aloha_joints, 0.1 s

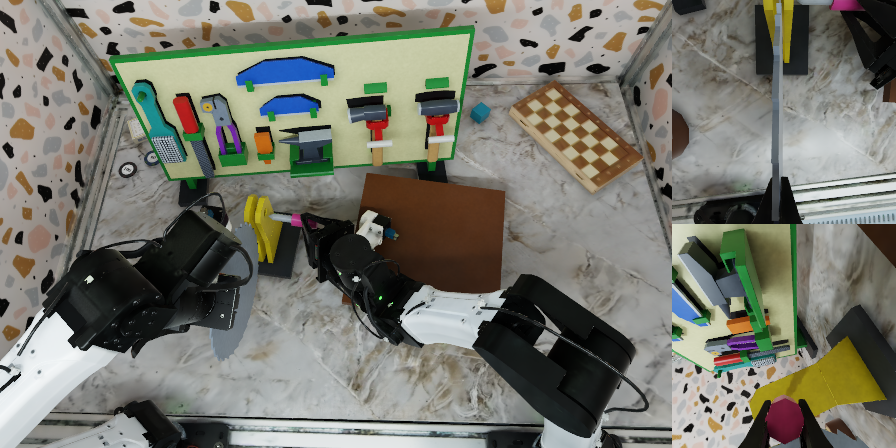R joints 53 110 51 42 14 111, 345 80 127, 76 59 -28, -39 6 -92, 21. L joints -40 66 71 -78 -11 -30, 190 188 217, 34 -4 -94, -14 -99 -1, 3. Camera -13 -21 860, 44 7 -90, 3 -100 -6
[-0.697, 1.159, 1.238, -1.362, -0.192, -0.520, 0.03, 0.917, 1.918, 0.891, 0.730, 0.250, 1.935, 0.23]

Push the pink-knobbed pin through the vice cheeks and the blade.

[-0.697, 1.160, 1.238, -1.363, -0.192, -0.520, 0.00, 0.918, 1.903, 0.892, 0.736, 0.248, 1.936, 0.00]
